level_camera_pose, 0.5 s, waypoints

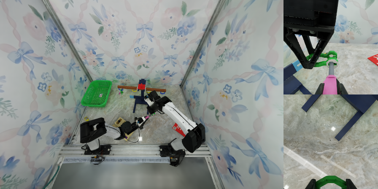R 76 703 396, -22 93 30, 82 1 57, 37. L 38 725 330, 82 -1 57, 55 25 -79, 19. Camera 898, 0 78 63, 100 0 0
R519676349478593530582501557037 L510681332582499557555525421019

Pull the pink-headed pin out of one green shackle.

R523675352479593530582500557026 L509681332582500557556525421009
